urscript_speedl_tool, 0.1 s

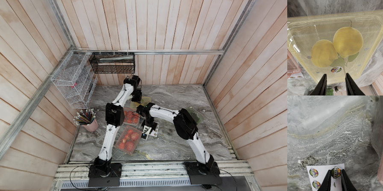R 39 875 364, -1 96 -27, -92 10 37, 18. L -34 803 606, 29 95 9, 14 -14 98, 32. Camera 901, 0 77 64, 100 0 0

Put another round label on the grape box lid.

speedl(in_tool([-0.086, -0.145, -0.191, -0.25, 0.05, 0.73]), a=5) # right
rq_move(221) # right
speedl(in_tool([-0.088, -0.133, 0.010, 0.25, 0.13, 0.96]), a=5) # left
rq_move(167) # left
